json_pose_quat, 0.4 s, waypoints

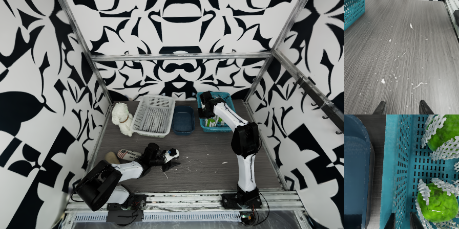R 498 -157 119, 41 1 -91, 4 -100 1, 18. L 195 32 85, 16 -90 -41, -98 -18 1, 33. Camera -127 63 907, 63 0 -78, -1 -100 0
{"right": {"position": [0.498, -0.157, 0.119], "rotation": [0.000, -0.978, -0.022, -0.210], "gripper": 0.018}, "left": {"position": [0.195, 0.032, 0.085], "rotation": [0.350, 0.647, -0.535, 0.415], "gripper": 0.033}}

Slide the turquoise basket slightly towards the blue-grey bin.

{"right": {"position": [0.508, -0.145, 0.136], "rotation": [0.002, -0.961, 0.010, -0.278], "gripper": 0.019}, "left": {"gripper": 0.034}}
